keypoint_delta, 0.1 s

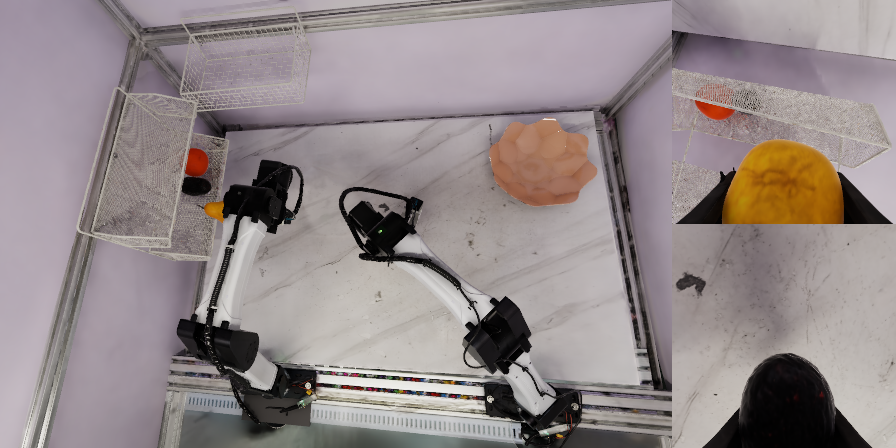R 17 889 201, 16 97 18, 87 -5 -48, 49. L -370 742 261, -76 61 21, -12 18 -98, 62. Camera 977, -16 95 28, 99 16 0

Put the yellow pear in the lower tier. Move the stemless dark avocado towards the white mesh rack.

R500509501536497481464502521 L490500505505492535494509455
